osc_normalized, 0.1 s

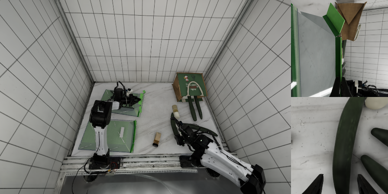R 160 -213 50, 48 15 -87, 31 -95 0, 54. L 454 79 99, 22 -95 -21, -3 -22 98, 1. Camera -137 67 909, 61 -4 -79, -2 -100 3

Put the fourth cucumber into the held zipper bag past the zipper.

[-0.015, -0.012, -0.047, -0.017, 0.022, 0.008, -0.19, 0.000, 0.000, 0.000, 0.000, 0.000, 0.000, 1.00]
